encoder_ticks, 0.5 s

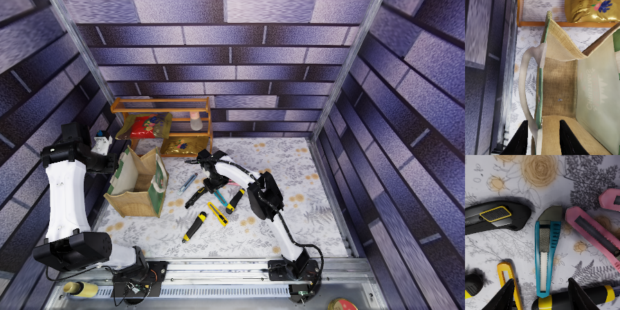R joints 44 131 115 -70 -1 6, 336 18 65, 6 7 -100, 61 -79 -2, 56. L joints 19 82 101 -79 4 15, 300 400 300, 49 10 -87, 8 -99 -8, 32. Camera -136 -59 880, 64 0 -76, -1 -100 0
2547,3537,3359,1256,2041,2112,56,2270,2980,3192,1144,2098,2213,32

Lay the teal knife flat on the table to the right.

2542,3536,3350,1238,2049,2119,56,2270,2980,3192,1144,2098,2213,32
